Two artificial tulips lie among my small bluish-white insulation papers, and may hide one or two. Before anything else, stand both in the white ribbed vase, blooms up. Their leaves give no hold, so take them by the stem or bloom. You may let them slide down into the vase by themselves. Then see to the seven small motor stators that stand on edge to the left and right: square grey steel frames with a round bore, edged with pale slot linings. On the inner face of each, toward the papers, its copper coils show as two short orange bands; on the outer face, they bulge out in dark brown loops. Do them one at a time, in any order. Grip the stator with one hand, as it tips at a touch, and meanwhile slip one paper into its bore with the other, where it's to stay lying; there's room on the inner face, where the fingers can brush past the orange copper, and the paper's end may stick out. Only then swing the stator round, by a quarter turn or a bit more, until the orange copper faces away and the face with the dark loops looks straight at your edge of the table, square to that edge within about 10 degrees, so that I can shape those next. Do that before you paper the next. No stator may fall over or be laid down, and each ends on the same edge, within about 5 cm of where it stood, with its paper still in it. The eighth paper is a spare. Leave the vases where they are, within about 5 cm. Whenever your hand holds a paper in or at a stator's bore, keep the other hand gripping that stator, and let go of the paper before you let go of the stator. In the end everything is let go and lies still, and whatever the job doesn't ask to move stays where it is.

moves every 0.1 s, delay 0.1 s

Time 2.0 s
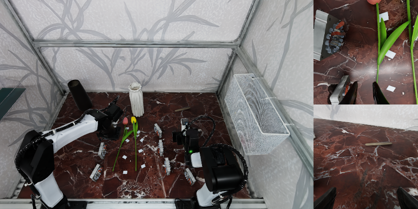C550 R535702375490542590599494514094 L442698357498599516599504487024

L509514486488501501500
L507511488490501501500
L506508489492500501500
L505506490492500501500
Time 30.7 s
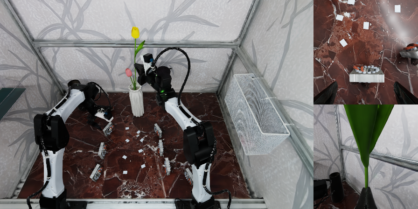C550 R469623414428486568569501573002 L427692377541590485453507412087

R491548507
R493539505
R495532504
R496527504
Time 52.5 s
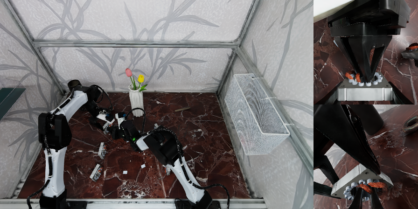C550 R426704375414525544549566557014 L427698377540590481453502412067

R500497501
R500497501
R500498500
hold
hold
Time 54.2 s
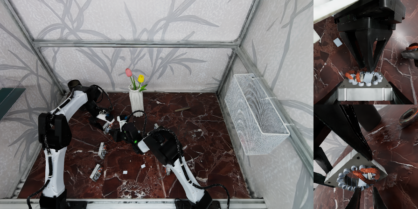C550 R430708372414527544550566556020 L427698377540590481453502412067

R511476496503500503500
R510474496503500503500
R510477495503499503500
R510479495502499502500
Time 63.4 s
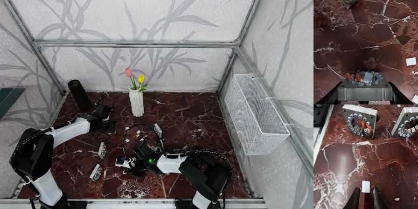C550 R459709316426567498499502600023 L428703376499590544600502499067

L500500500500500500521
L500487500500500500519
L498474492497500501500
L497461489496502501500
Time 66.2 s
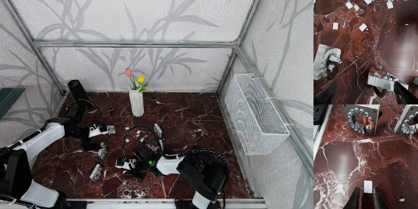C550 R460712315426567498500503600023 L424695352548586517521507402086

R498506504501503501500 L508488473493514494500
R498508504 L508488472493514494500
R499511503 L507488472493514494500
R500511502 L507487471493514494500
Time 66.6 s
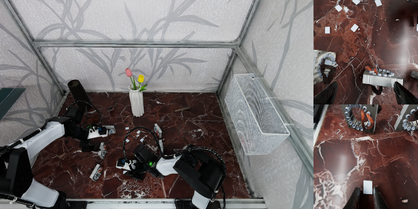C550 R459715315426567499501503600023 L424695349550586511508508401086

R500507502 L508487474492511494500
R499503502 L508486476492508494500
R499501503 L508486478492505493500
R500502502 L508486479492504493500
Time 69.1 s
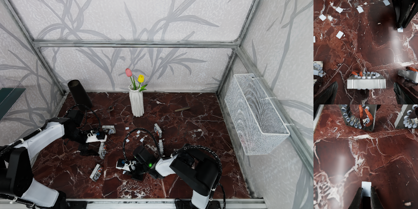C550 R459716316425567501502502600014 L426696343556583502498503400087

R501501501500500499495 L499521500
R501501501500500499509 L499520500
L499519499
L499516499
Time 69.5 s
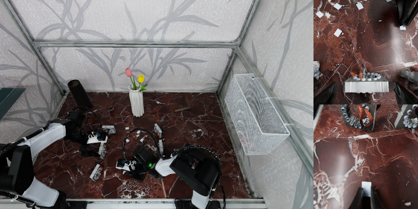C550 R459716316426567501503502600014 L426699344556583502498503400087

L499514498
L499512498497499501500
L499512497497499501500
L499512497497499501500
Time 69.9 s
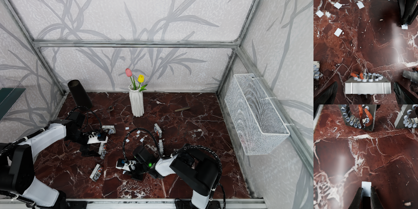C550 R459716316426567501503502600014 L426699344556583502498504400087

L499512497497499501500
L499510497497499501500
L499506499
L499503500
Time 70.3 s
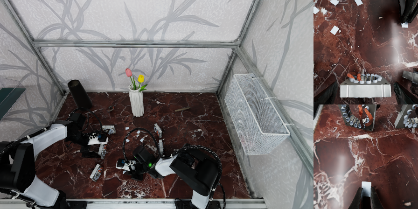C550 R459716316426567501502502600014 L426702343556583501498502400087

hold
hold
hold
hold
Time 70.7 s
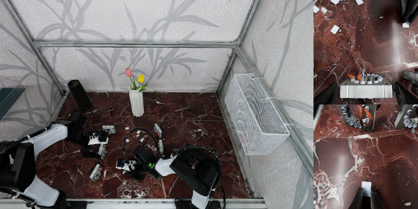C550 R459716316426567501502502600014 L426702343555583501499502400087

hold
hold
hold
R501485499 L500500499500500500460
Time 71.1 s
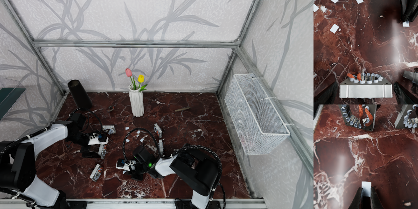C550 R459716316426567501502502600014 L426702343555584501499502400087

R500470500499500500500 L500500499500500500460
R501466500 L500500499500500500460
R496458506494504507500 L500500500500500500460
R490454513489507513500 L500500500500500500460
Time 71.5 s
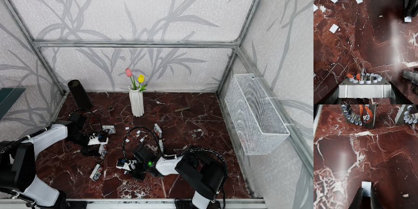C550 R461713315430571500504504600014 L426702343555584500499501400067

R487457518484510517500 L500500500500500500460
R484458519481510520500
R477461519480510522500
R470464522480509524500
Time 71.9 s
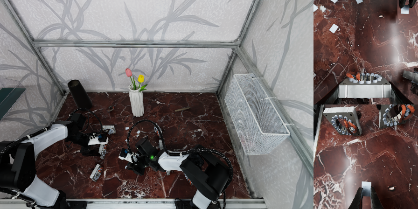C550 R462708321425566499518522596014 L426702343555584500499501400067

R461469527480510525500 L500492500
R456470531480510525500 L500484500
R452469533482509525500 L500484500
R452467533486508524500 L500484501
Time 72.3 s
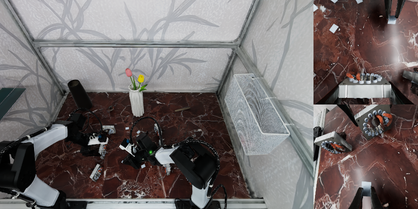C550 R453710329417556497528546585014 L425702343554584500499500400067

R457466530489506523500 L501484502
R468466520494503520500 L502484503
R472468515497502518500 L502484503
R474470512499501516500 L502484503
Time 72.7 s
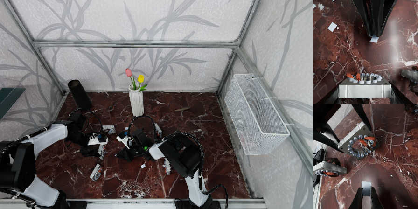C550 R445709336412547498530558575014 L425702342553585499499499400067

R473472511500500515500 L503485505503500498490
R475473510501499514500 L503487507505500497490
R478473508502499513500 L503491506504500497490
R479473506503498513500 L503495504502500498490
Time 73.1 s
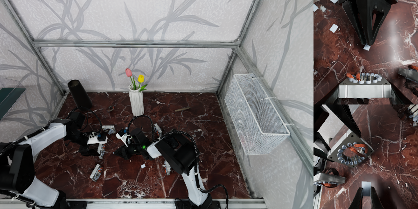C550 R441710340410544500531563571014 L425699343553585500499500400067

R479474505503498512500 L503498503
R478474505503498512500 L503498502
R479474505503498512500 L503499501
R482473504504498512500 L503500501
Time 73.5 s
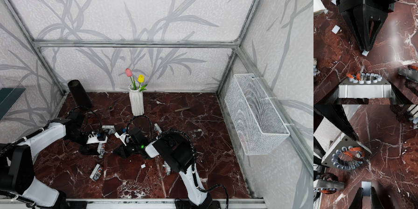C550 R439711341410543500531565570014 L425699343554584500499501400067

R485473503505498511500 L502500501
R487472502506497511500
R487472502506497511500
R487472502506497511500
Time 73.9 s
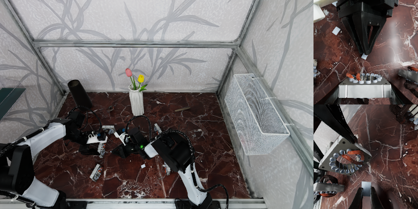C550 R438711341409542500531566569014 L425698343555584500500501400067

R487472502506497510500
R488474502505497510500
R491479501504498508500
R495485501503498506500
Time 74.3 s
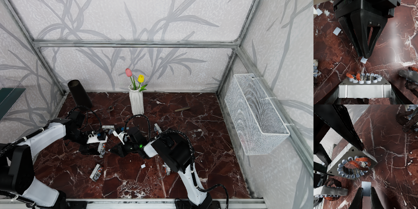C550 R435706342407537500526565571014 L426698343555584501500501400067

R498490500502499503500
R499494500
R500496501
R500496501
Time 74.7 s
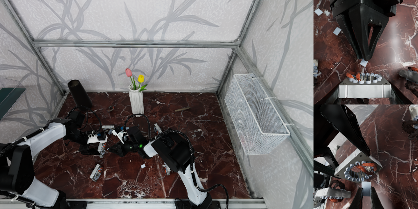C550 R435705342406534499523565572014 L426698343555584501500501400067

R500497501
R500497501
R500497501
R500497501
R500497501
R500497501
R500498500
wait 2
R501502500
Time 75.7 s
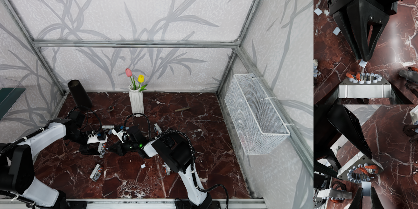C550 R434703342406534500523564573014 L426698343555584500500501400067

R501503500
R496506499
R491508499
R488509499
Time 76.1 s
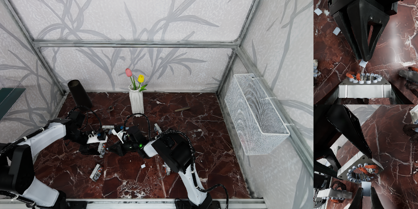C550 R434703341406533500522564573014 L426698343555584500500501400067

R487512499
R493517500
R497521500497501498500
R500521500497501498500
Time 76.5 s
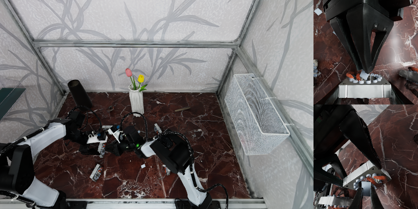C550 R430701341405532499521563575014 L426698343555584500500501400067

R501519501497501498500
R501517501498501498500
R500516501
R496514501
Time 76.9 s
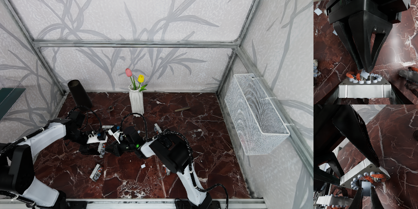C550 R430703341406533499521563574014 L426698343555584500500501400067

R492508500
R489501500
R492497500
R493499500
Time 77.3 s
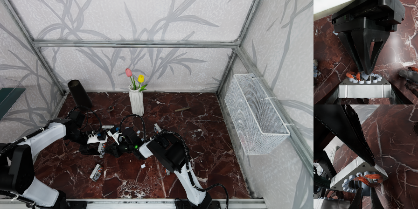C550 R428706341406534499522564574014 L426698343555584500500501400067

R494502501
R492502500
R491503499
R494503499
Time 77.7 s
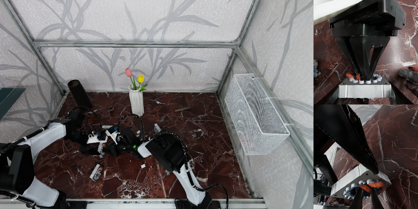C550 R425705341406533500522563574014 L426698343555584500500501400067

R498503500
R500503500
R500503500
R500503500
R500503499
R500503499
R501503499
R500503499
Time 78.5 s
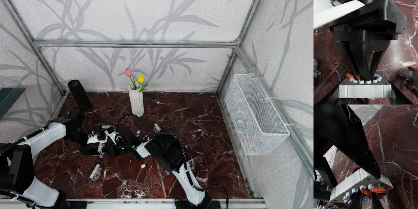C550 R425705341406533500522564574014 L425698343555584500500501400067

R501502499
hold
hold
hold
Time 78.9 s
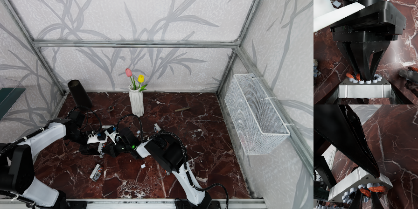C550 R425706341406534500523564574014 L425698343555584500500501400067

hold
R500500500500500500514
R500500500500500500506
hold
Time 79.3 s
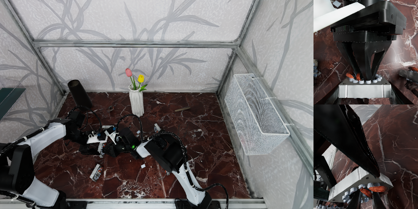C550 R425706341406534499523564573018 L425698343555584501500501400067

hold
R508500500
R514500501
R516500500
R518498498
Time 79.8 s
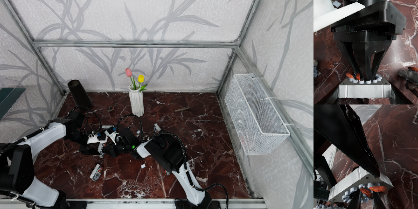C550 R425706341406533499522564574018 L426699343555584500499501400067

R520497499
R520494501
R517489500
R513482500502498503500
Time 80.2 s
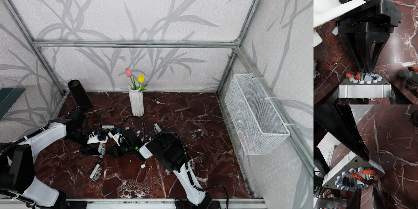C550 R430710340407537500526565571019 L426699343555584500499500400067

R511479499503498504500
R512480500503498503500
R510483499503498503500
R507483499503498503500
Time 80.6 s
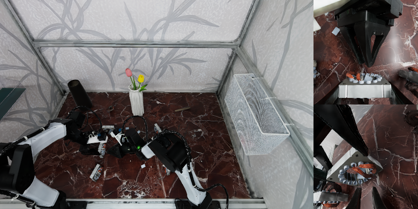C550 R432708341407536500525565571019 L426699343555584500499500400067

R505485499502498503500
R505486499502498503500
R504486499502498503500
R504486499502498503500
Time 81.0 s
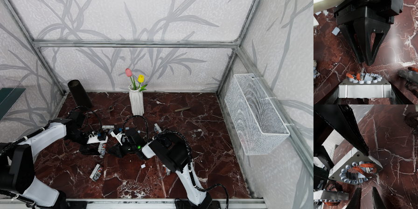C550 R433708340407536499524565572019 L426699343555584500499500400067

R503487500502499503500
R502490499
R501496499
hold
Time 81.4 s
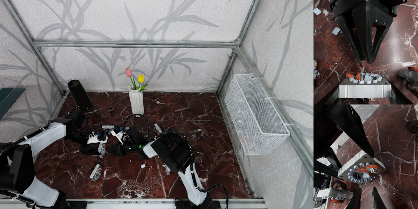C550 R434704340406534499522565573019 L426699343555584500499500400067

hold
hold
hold
hold
